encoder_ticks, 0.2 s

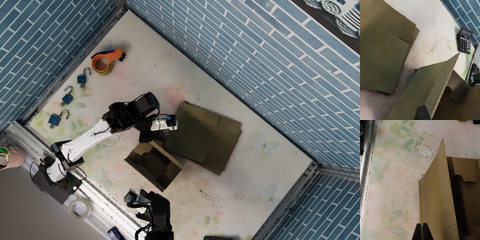R joints 40 78 76 -53 -26 -44, 218 -34 247, 12 67 -73, 99 -3 14, 0. L joints -19 129 140 -80 44 16, 417 33 245, 0 -74 -68, -69 -49 53, 0. Camera 445 -27 1355, 6 5 -100, 62 -79 0
2499,2931,2915,1442,1752,1545,0,1830,3521,3639,1134,2551,2230,0

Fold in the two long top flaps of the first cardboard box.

2502,2918,2904,1468,1760,1544,0,1831,3518,3655,1127,2548,2233,0
